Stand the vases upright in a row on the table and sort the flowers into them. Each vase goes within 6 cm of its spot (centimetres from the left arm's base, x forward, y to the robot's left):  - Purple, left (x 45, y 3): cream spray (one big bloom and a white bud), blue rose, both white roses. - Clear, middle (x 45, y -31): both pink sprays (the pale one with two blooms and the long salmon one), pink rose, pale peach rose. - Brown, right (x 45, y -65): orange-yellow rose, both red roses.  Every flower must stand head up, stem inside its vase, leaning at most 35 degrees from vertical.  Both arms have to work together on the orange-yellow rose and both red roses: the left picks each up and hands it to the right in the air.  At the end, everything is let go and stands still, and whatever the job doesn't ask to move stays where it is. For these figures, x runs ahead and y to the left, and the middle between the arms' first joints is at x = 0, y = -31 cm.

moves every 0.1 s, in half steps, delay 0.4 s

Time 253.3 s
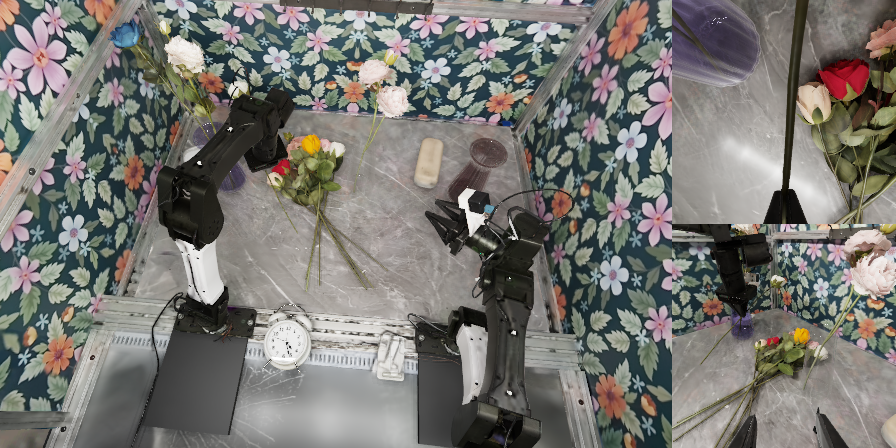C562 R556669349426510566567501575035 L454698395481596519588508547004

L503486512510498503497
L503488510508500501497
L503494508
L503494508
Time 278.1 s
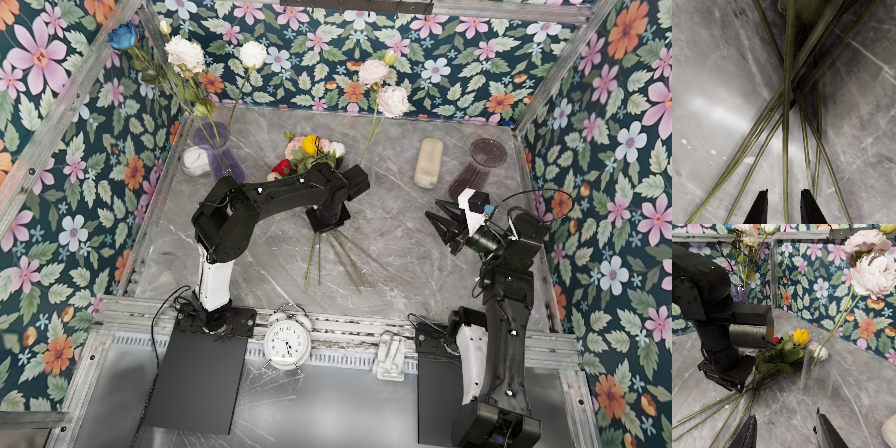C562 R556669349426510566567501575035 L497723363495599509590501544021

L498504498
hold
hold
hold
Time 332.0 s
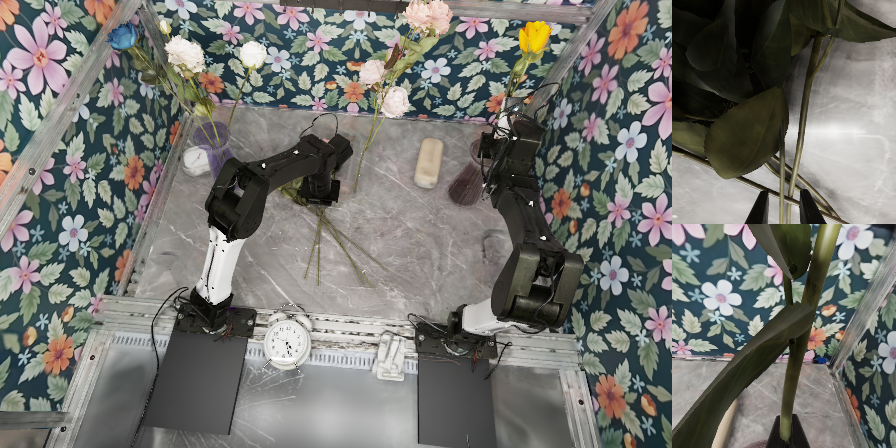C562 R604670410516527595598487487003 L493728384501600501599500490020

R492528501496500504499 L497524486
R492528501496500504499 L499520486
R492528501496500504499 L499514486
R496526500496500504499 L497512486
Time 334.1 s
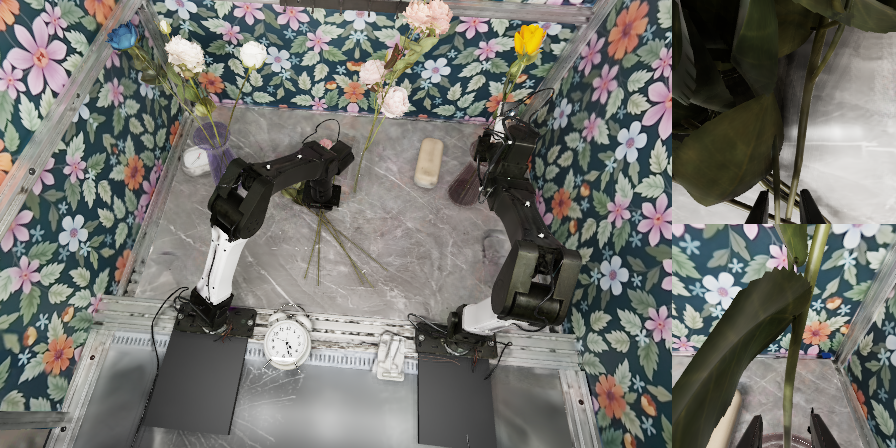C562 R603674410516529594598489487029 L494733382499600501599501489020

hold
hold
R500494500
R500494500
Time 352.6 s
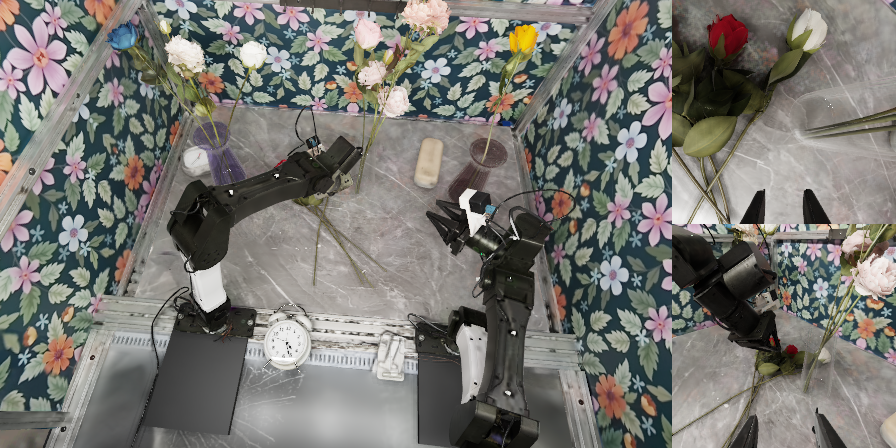C562 R556669349426510566567501575034 L502705388512585551588468534024

L433548459444462508500
L433544457447462510500
L445530460457472509500
L453526461465478509500
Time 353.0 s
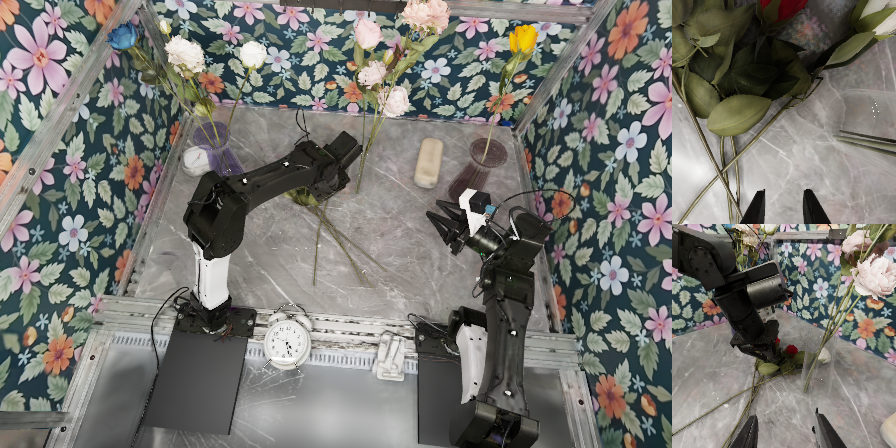C562 R556669349426510566567501575034 L497714387504595530578479558024

L457522461469484508500
L458522467473486510500
L458524469475486512500
L460522469477488512500
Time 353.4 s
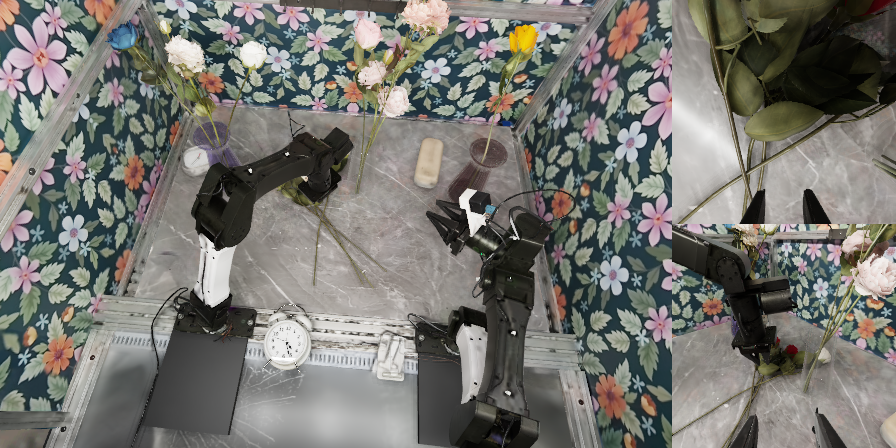C562 R556669349426510566567501575034 L492720386503599514570488571024

L464522469479490512500
L464522469481492511500
L464526469481494513500
L464528469483494513500
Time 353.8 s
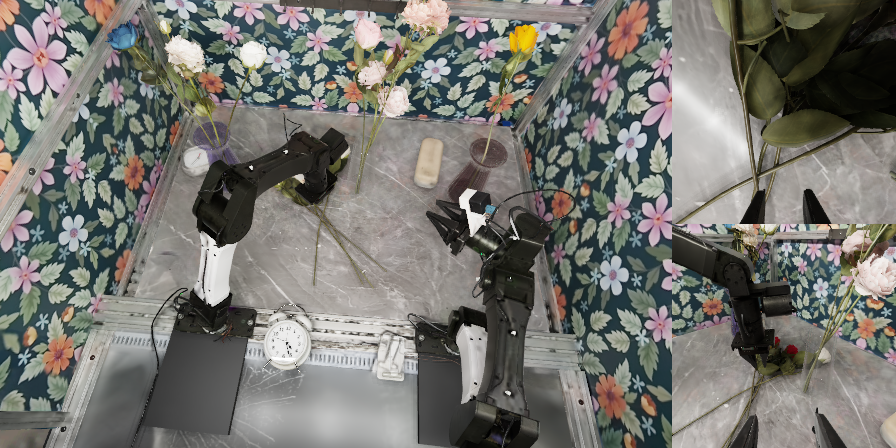C562 R556669349426510566567501575034 L491722385503600509566491574024

L468524472485496513500
L468516474485496513500
L470512476487496513500
L470510476487496513500
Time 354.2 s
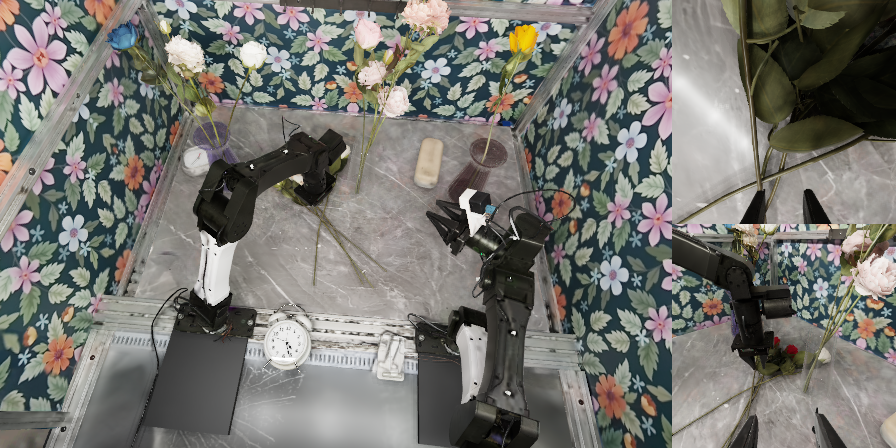C562 R556669349426510566567501575034 L490724384503600507565493576024

L470508476487496513500
L470508476487496513500
L470506476487496513500
L474502478489496511500
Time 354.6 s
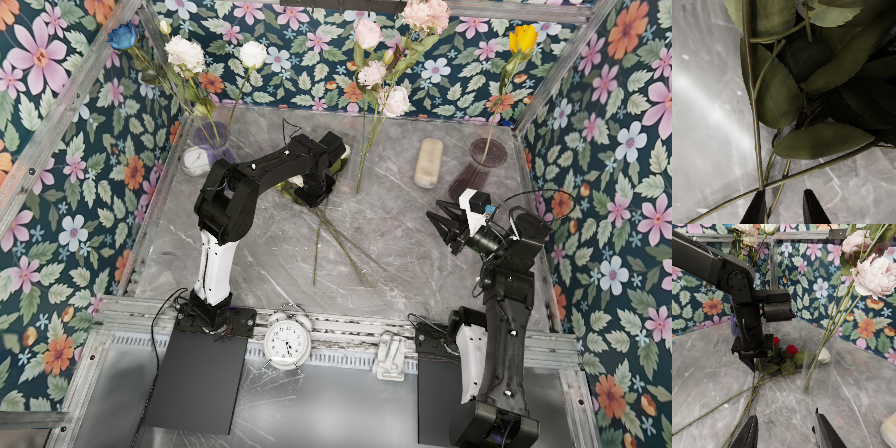C562 R556669349426510566567501575034 L490725384503600506565494576024

L481500483493498509500
L487498491496500506500
L494498496
L496498500
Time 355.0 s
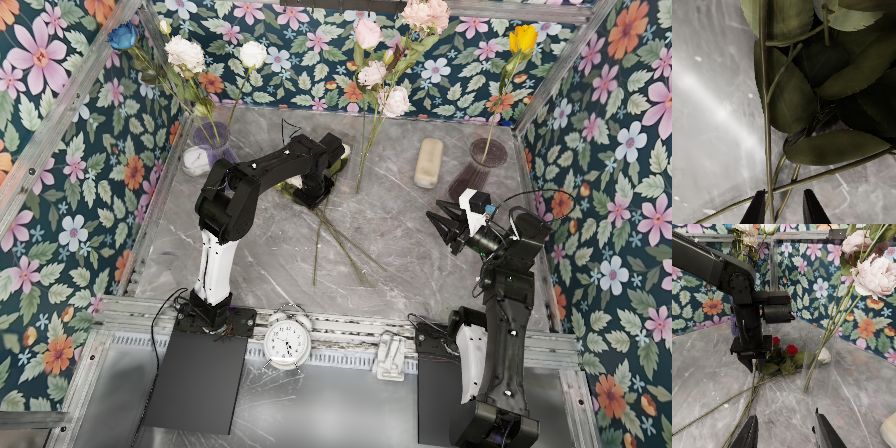C562 R556669349426510566567501575034 L488726382500600502564499577024

hold
hold
hold
hold
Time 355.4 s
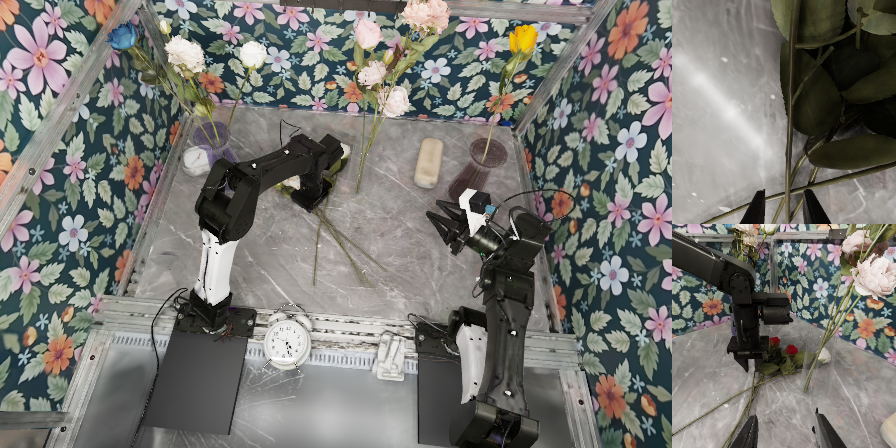C562 R556669349426510566567501575034 L486726381497600499564502577024

hold
hold
hold
hold
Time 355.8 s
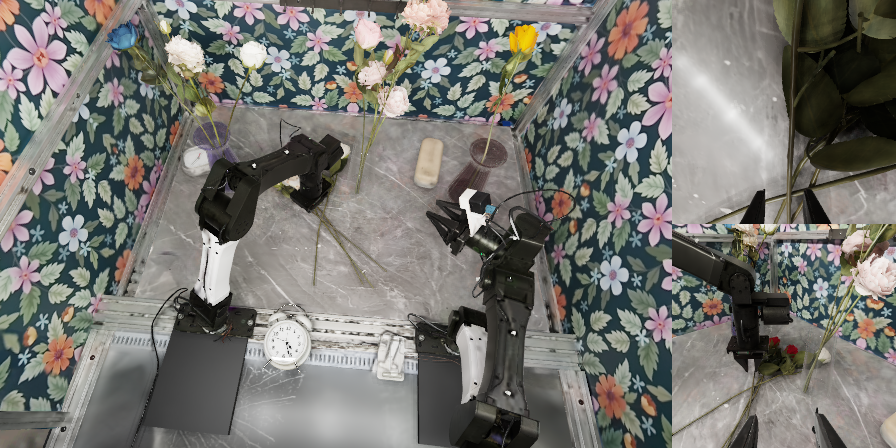C562 R556669349426510566567501575034 L486726381497600500564502577024

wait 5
L506502500
L510504495
L515514491
L515520489
L515524485500500498500
L511528483
L507530487
L507526489
L507526489
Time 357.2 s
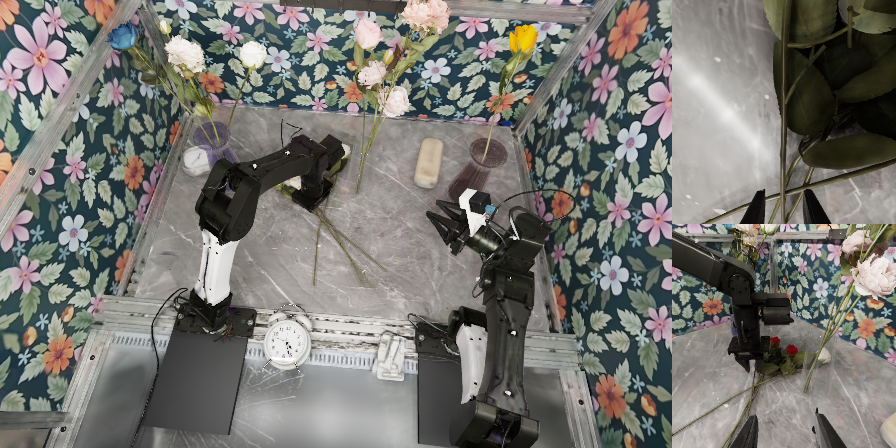C562 R556669349426510566567501575034 L488727381498600501564500577024

L505528488
L505528490
L503526490
L503522488
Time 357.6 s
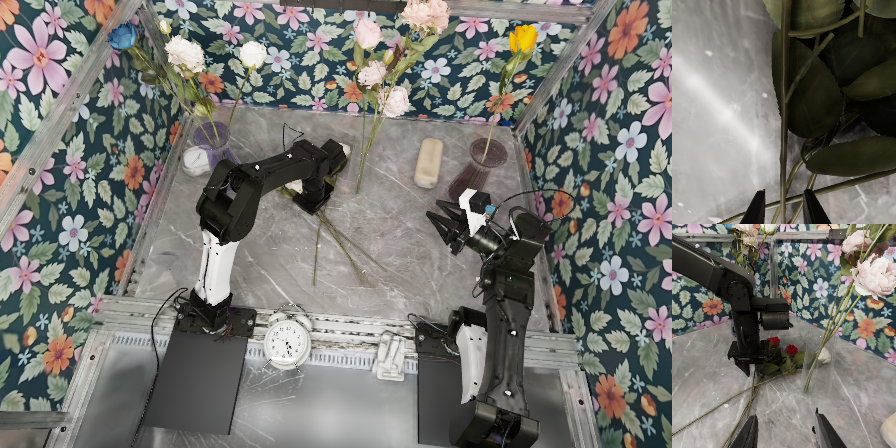C562 R556669349426510566567501575034 L488730380498600502564499577024

L503518486
L503516486
L501516486
L501516486
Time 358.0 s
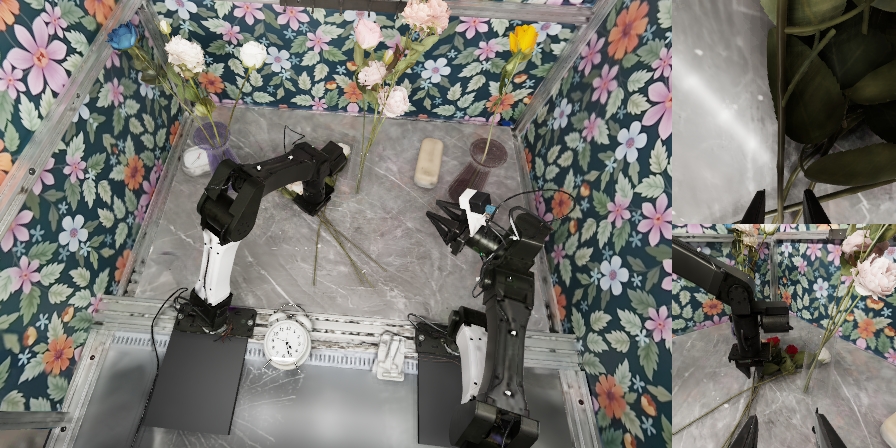C562 R556669349426510566567501575034 L488731381499600503564499577024

L501514488
L502508494
L502504496
hold
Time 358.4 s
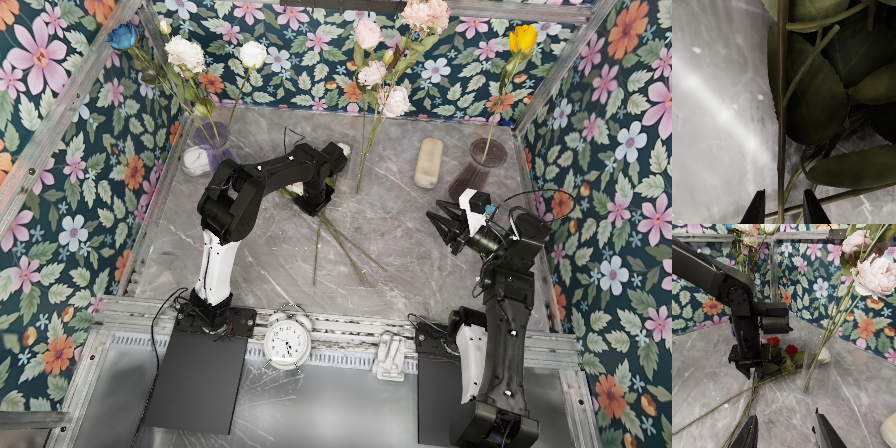C562 R556669349426510566567501575034 L488732380498600502564500577024

hold
L502498498500500500476
L502498500500500500476
L500498500500500500492
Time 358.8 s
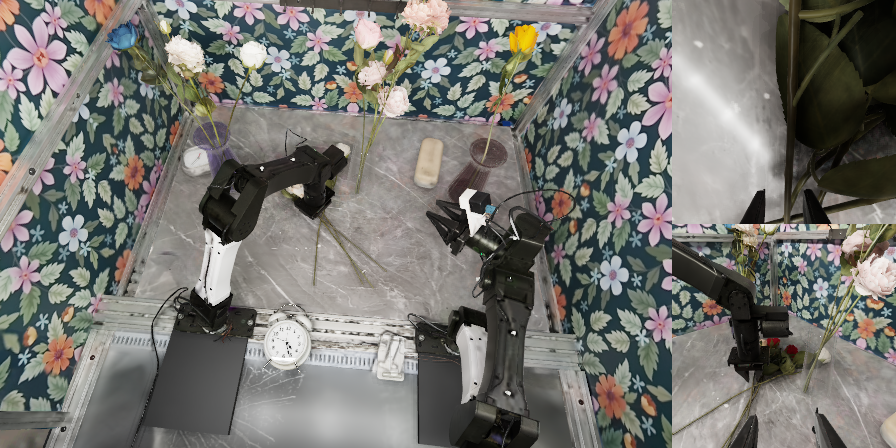C562 R556669349426510566567501575034 L488733379498600501564501577024

hold
hold
hold
L500488500
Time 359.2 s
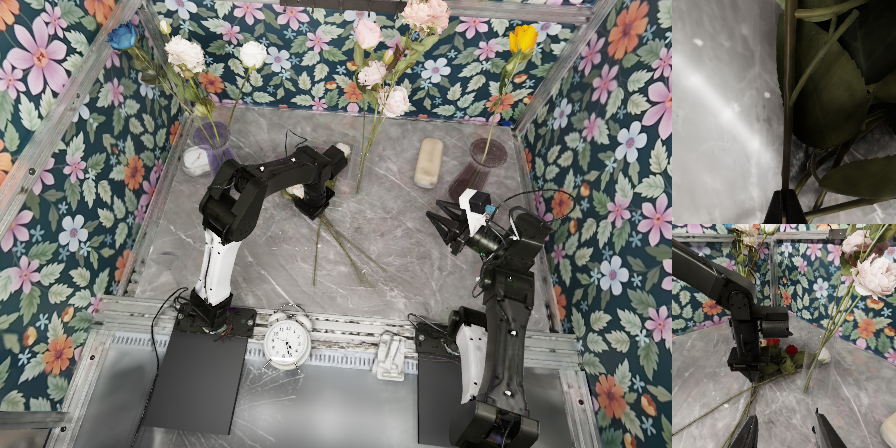C562 R556669349426510566567501575034 L488733379498600501564501577004

L500480500
L500450500
L502422502506500500497
L502392506518498499497
L500372504530496500497
L494350506544496501497
L493342513552494502497
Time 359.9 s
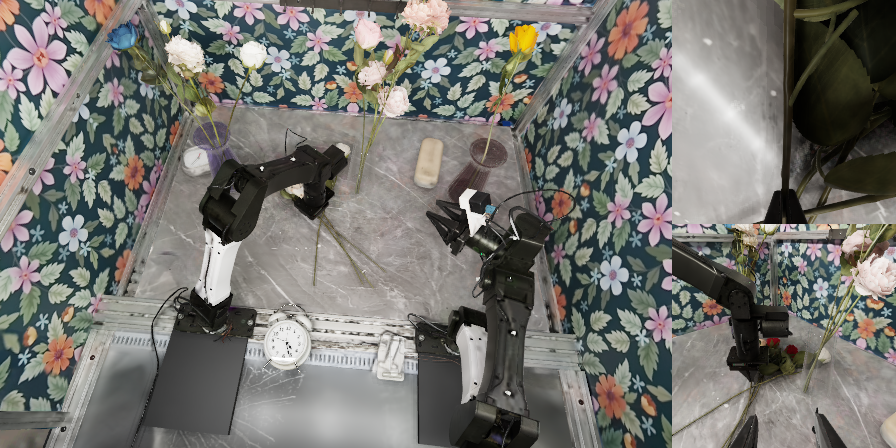C562 R556669349426510566567501575034 L488731379497600500564502577004

L489348517556492504497
L487356519556490504497
L485384519546490505497
L485404519538492503497
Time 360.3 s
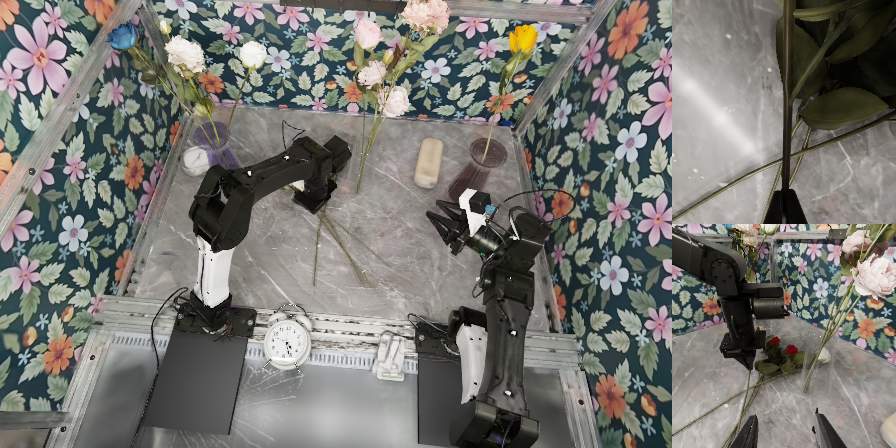C562 R556669349426510566567501575034 L490714378498599514564491577004

L485432521528492502497
L487450517522494502497
L489456515518496501497
L493456515516498499497
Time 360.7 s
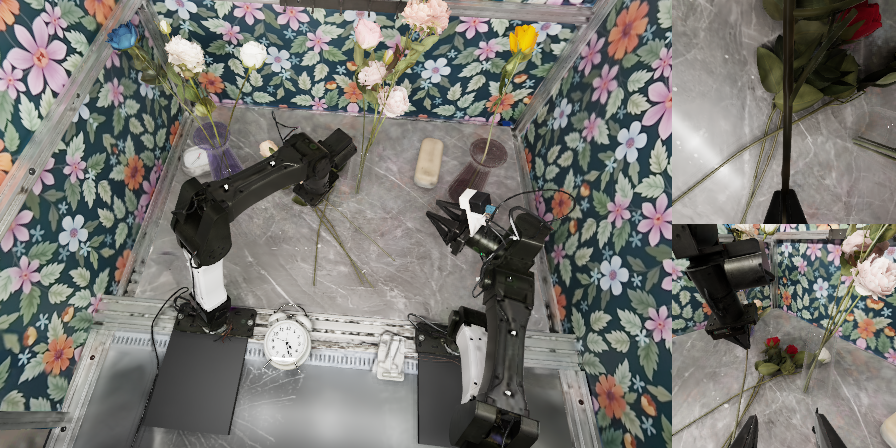C562 R556669349426510566567501575034 L490700378496594533562477575004

L493458513516498497497
L495458514516498497497
L497460512514498497497
L499472510510500497497
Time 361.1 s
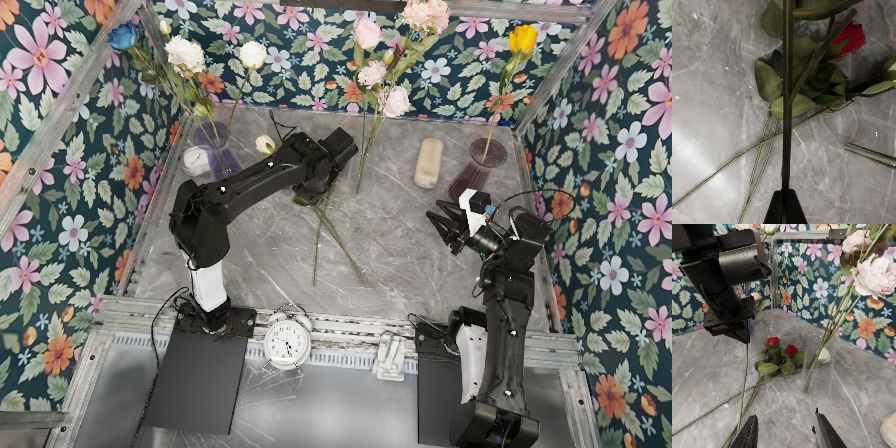C562 R556669349426510566567501575034 L489699379493593535562476575004

L500488504
hold
L500506498
L500506498
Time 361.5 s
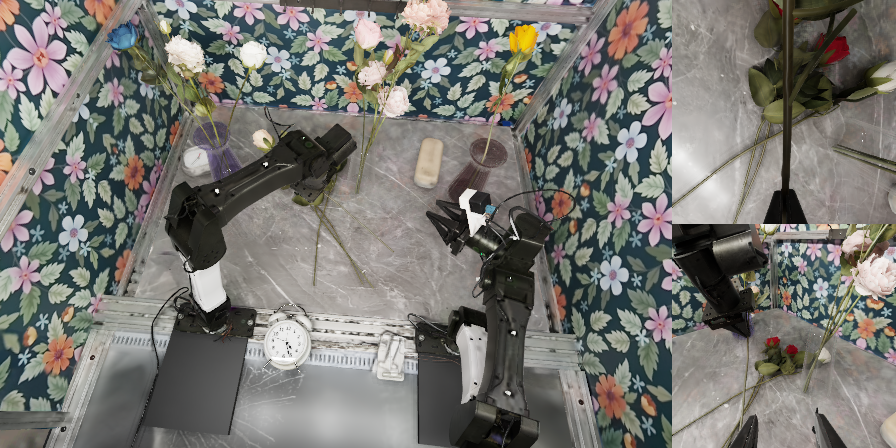C562 R556669349426510566567501575034 L489693381494591541561470574004

L500506498
L500506498
L500506498
L500506498
L500506498
L500506498
L500506498
L500506498
L500506498
L500506498
L500504498
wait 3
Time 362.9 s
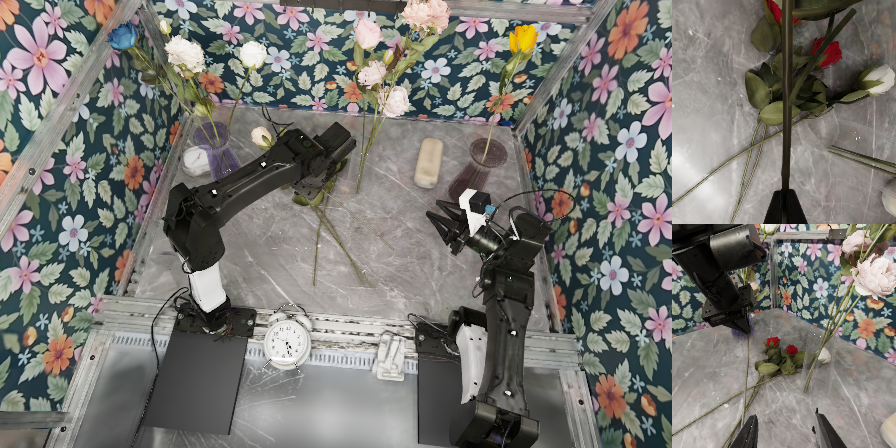C562 R556669349426510566567501575034 L488693380494591542561470574004

L502492500504502500497
L504484500508506501497
L506460502518516505497
L508434505531524508497
L513406513543530509497
L516392521549532509497
L520386527551532510497
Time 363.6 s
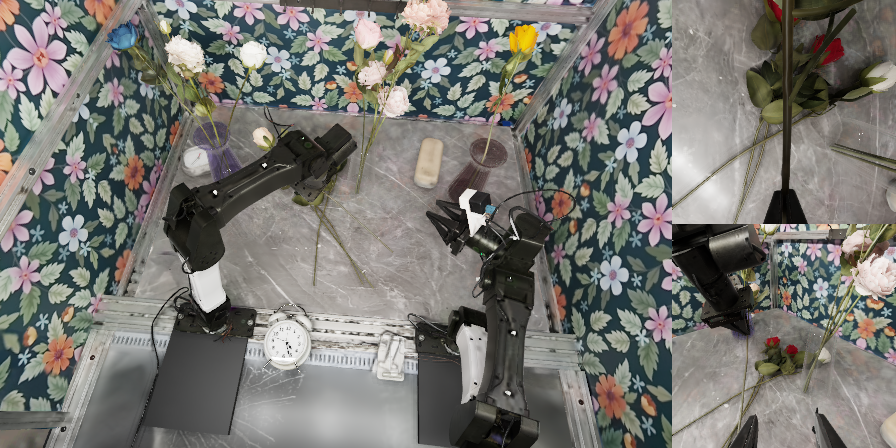C562 R556669349426510566567501575034 L489693379494591542564471571004

L524384532551532510497
L529376536553532510497
L535364540555534508497
L535352542558534504497
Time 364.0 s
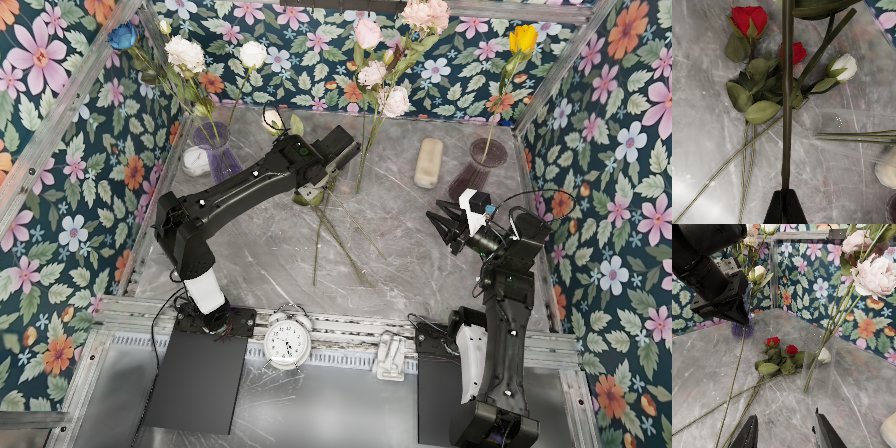C562 R556669349426510566567501575034 L492682379499582557577464553004

L537346541558534504497
L539342541558534502497
L541338539558534502497
L539338537558536502497
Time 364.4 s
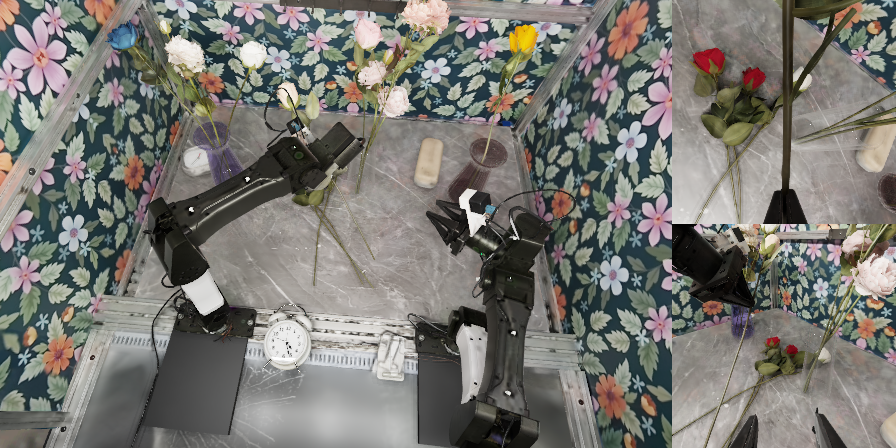C562 R556669349426510566567501575034 L497670382506570571588463529004

L537334535558536502497
L535332536560536500497
L528360526548528493497
L524360524546528493497
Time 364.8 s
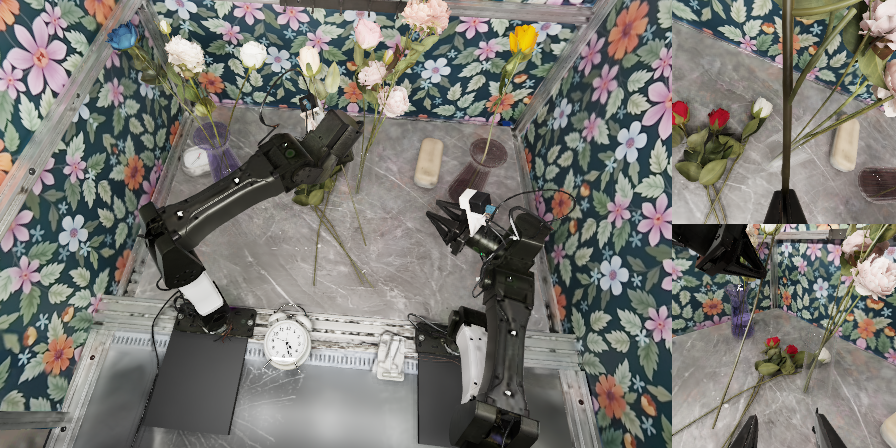C562 R556669349426510566567501575034 L503656387517555582594465504004

L522354526548532493497
L522336528554536492497
L522334528556540492497
L524336524558542494497
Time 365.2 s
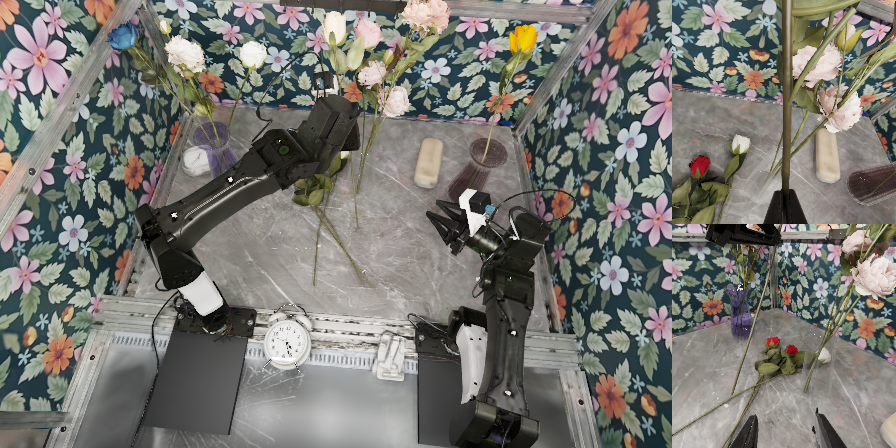C562 R556669349426510566567501575034 L508642390530540586594474480004

L524342522558544496497
L524350520558544498497
L530376528554540498497
L538396533548538499497
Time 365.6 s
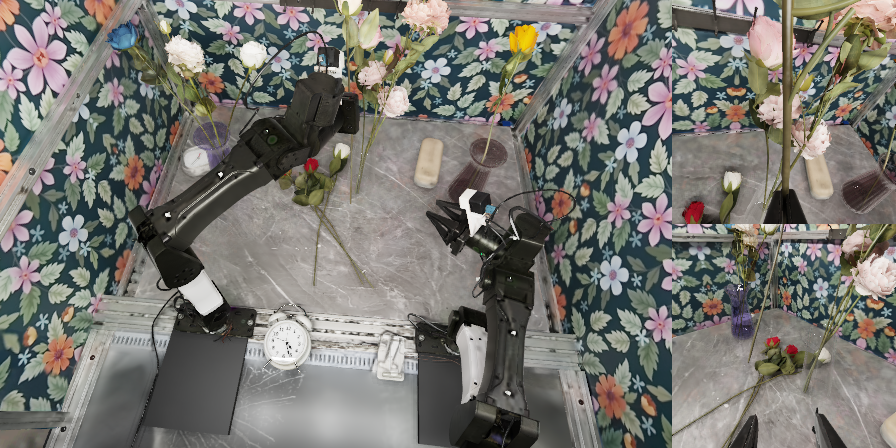C562 R556669349426510566567501575034 L510628394542527586590480462004

L545428537538528495497
L545446535529520492497
L536454529523514488497
L526448526523510486497
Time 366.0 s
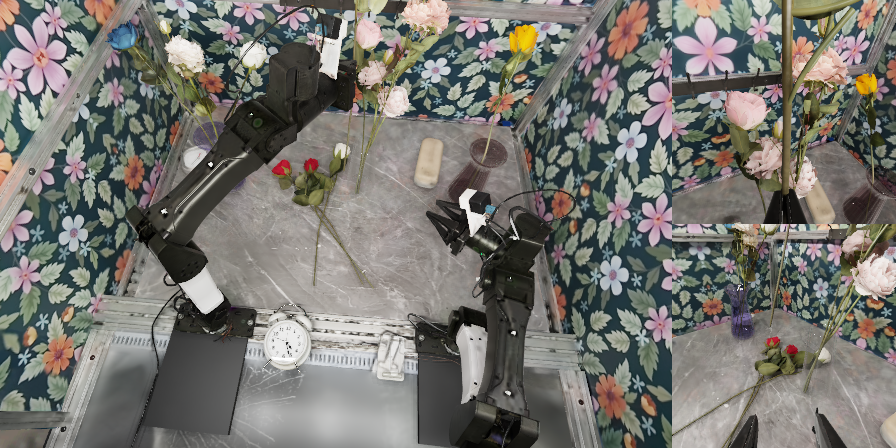C562 R556669349426510566567501575034 L512615399556514582583492444004

L516438521523506482497
L507432516523504482497
L505432514521504480497
L505434516521504482497
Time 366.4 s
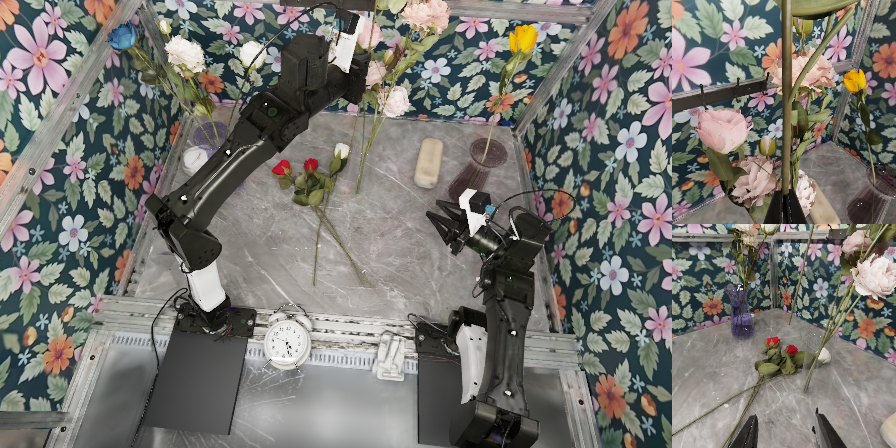C562 R556669349426510566567501575034 L519619405562514577578497438004

L505438518519504483497
L505442520519502483497
L505444518519502483497
L503442512519502483497
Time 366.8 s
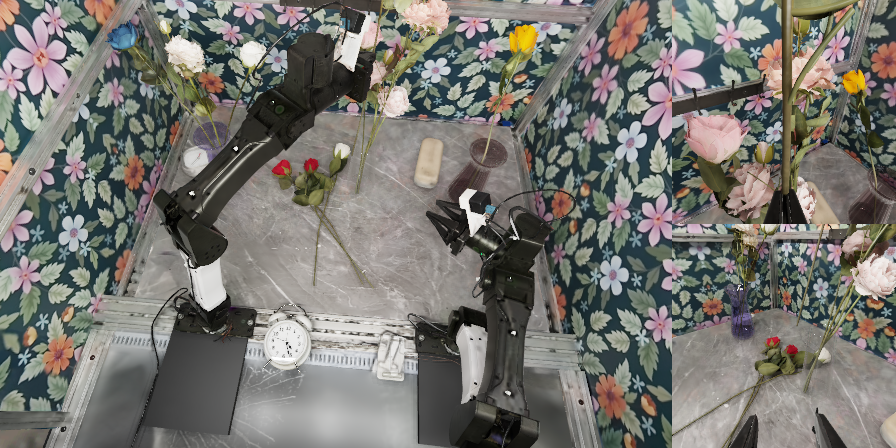C562 R556669349426510566567501575034 L521619407563512577578498437004

L499438508519502483497
L496434506519502483497
L496434504519502483497
L496434504519502483497
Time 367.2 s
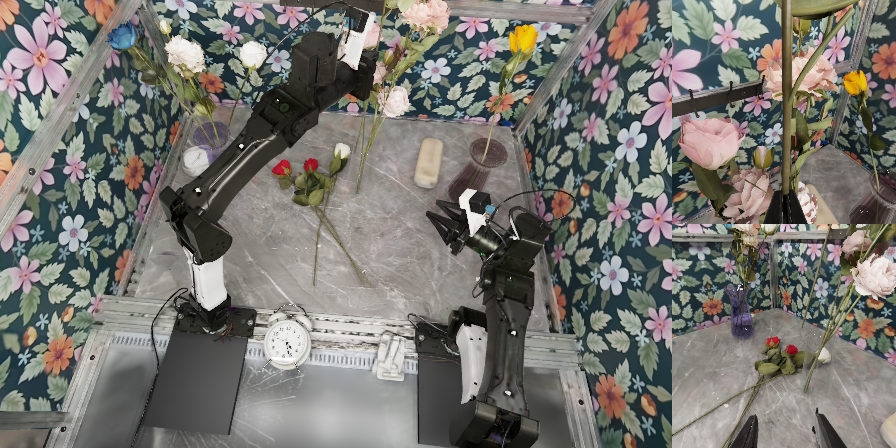C562 R556669349426510566567501575034 L523620409563512577578498437004

L496436504519502483497
L496442504517502485497
L496454502513502489497
L500472500509502491497
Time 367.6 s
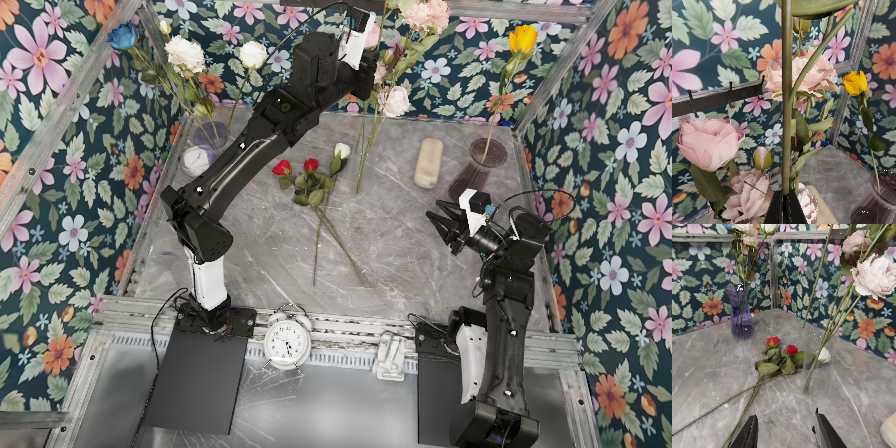C562 R556669349426510566567501575034 L523619409563511577578498437004

L502488500504502496497
hold
L500508502
L500508502
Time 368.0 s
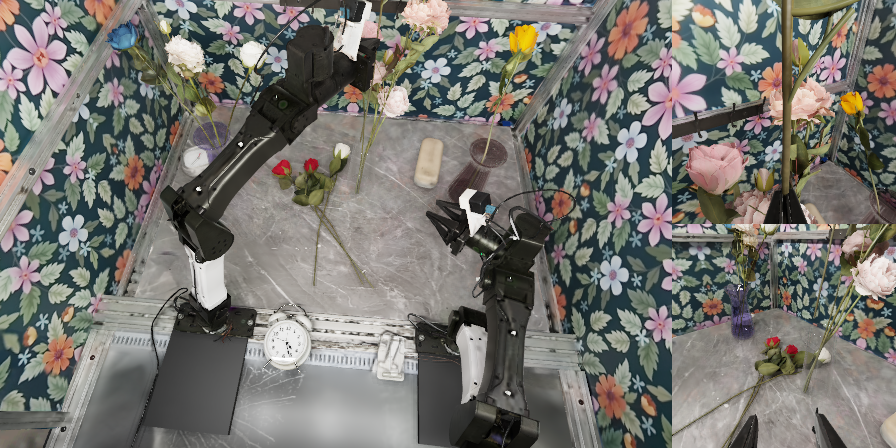C562 R556669349426510566567501575034 L522612410564502577577497436004

L500508502
L500508502
L500508502
L500506502
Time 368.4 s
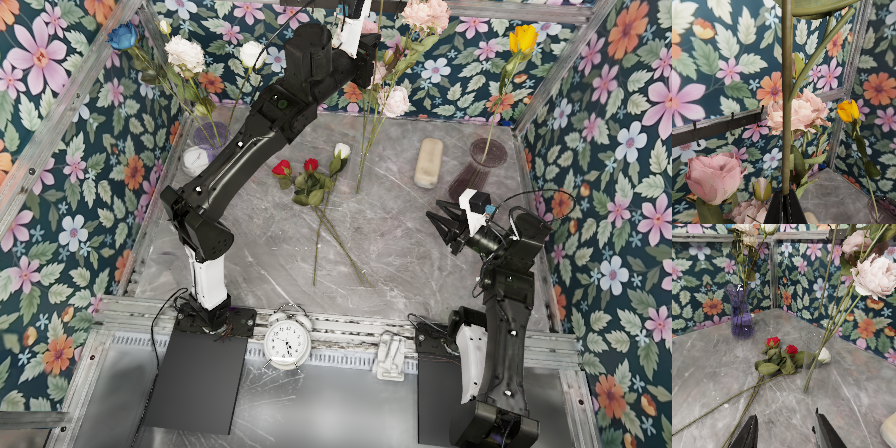C562 R556669349426510566567501575034 L522611410564500577576497436004

L500506500
L500506500
L500504500
hold
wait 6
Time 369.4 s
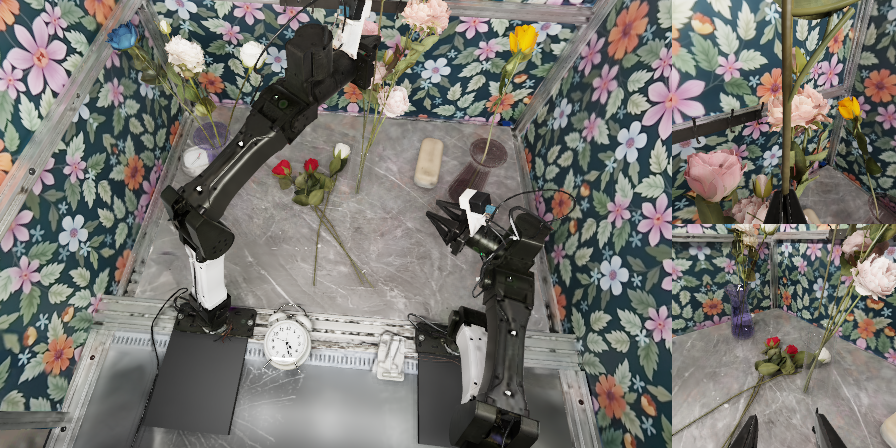C562 R556669349426510566567501575034 L522612410564502577577497436004

L500506502
L502516502502500500497
L506546506
L507570510504500502497
L500542500506500500497
L491516493512500493497
L485496489517500489497
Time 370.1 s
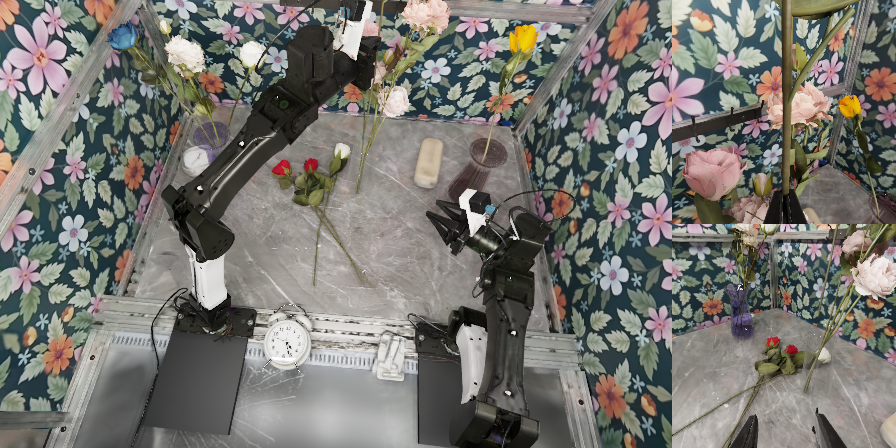C562 R556669349426510566567501575034 L523617411564503576577497436004

L483506489515498489497
L486520495509498491497
L488526501507500491497
L486530503505500492497
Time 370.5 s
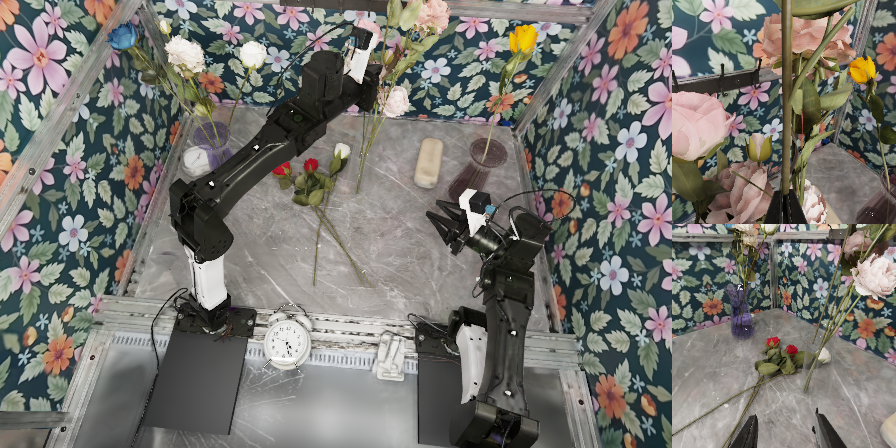C562 R556669349426510566567501575034 L526633413564510576577497436004

L486536505501500492497
L492544505499500492497
L498550502499502492497
L500562502497502492497
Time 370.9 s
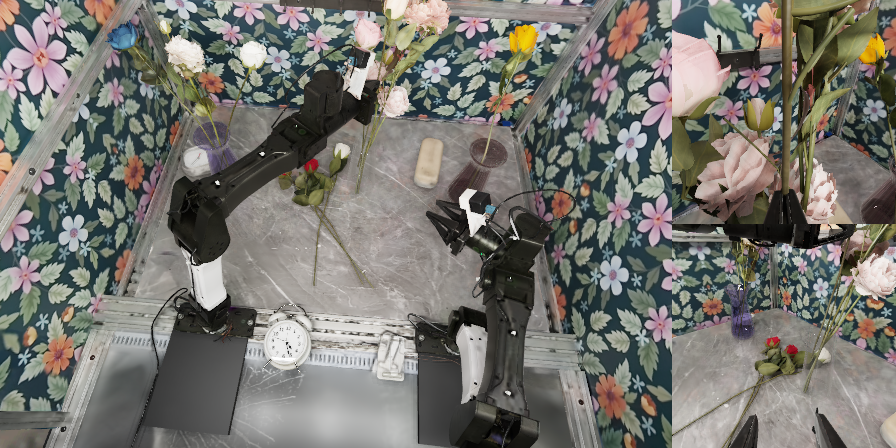C562 R556669349426510566567501575034 L525645415563512576577497436004

L500574502498502494497
L502572502498502496497
L502568500
L502562496500502496497
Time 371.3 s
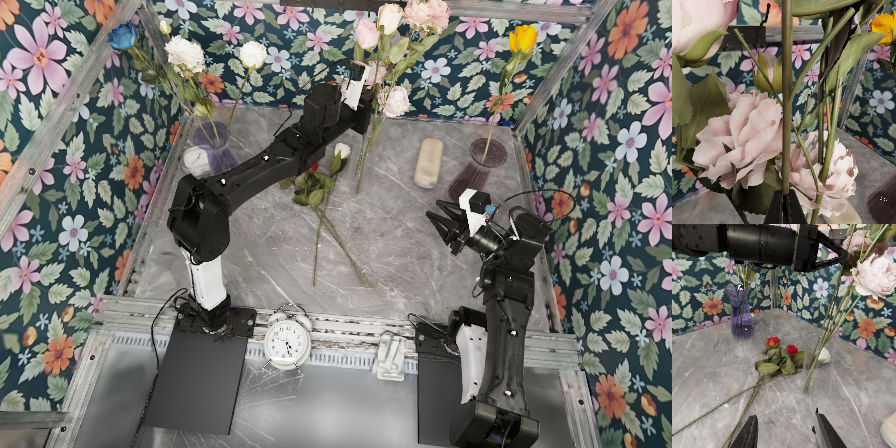C562 R556669349426510566567501575034 L524654416563514576578494437004

L500542494502502494497
L500528494504502494497
L502512496504502496497
L500506496
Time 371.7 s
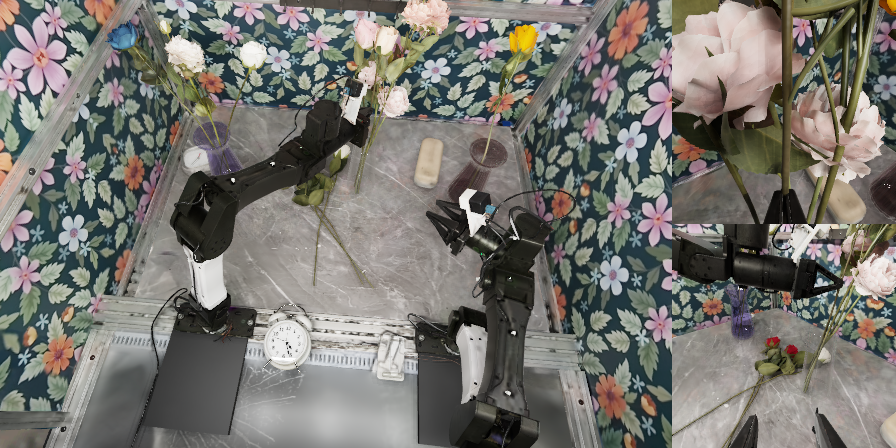C562 R556669349426510566567501575034 L524667416563517576578493437004

L502506496504500496528
L502506496504500496528
L500508496502502498520
L500514496
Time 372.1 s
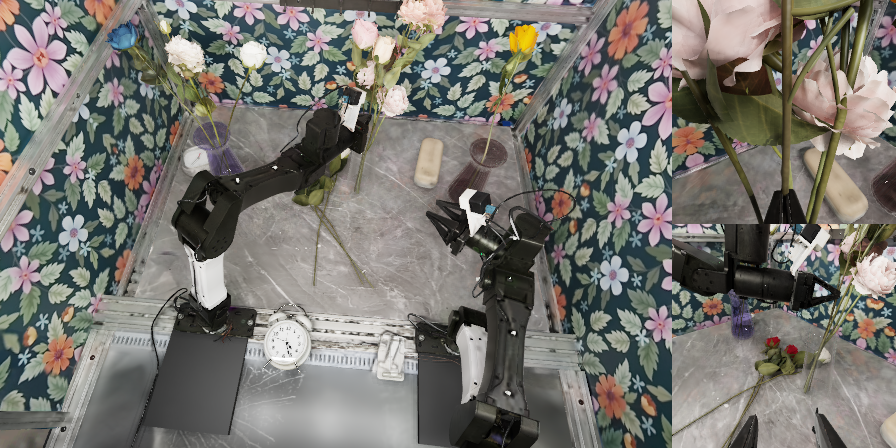C562 R556669349426510566567501575034 L524670416563516576578492437007

L500514496
L502508496
L491502487
L482498475
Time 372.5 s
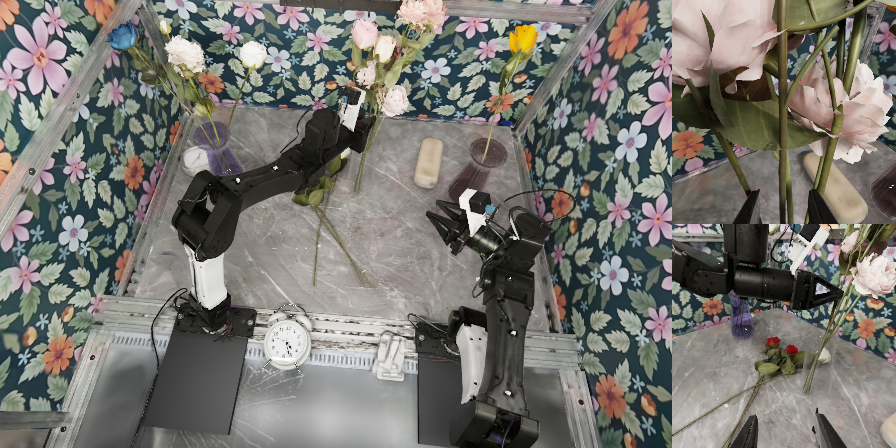C562 R556669349426510566567501575034 L524669416563514576577492437031

L465498454494498502491
L451478437492496503491
L449464435484494507495
L454472445475490512500
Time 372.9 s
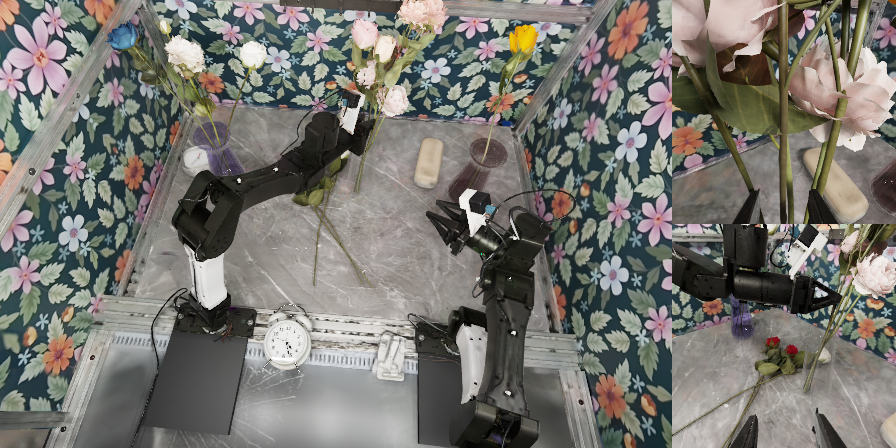C562 R556669349426510566567501575034 L523676414563518575577492437029

L459508457461488521500
L459542461452486528500
L455548463450486530500
L449544460450484530500
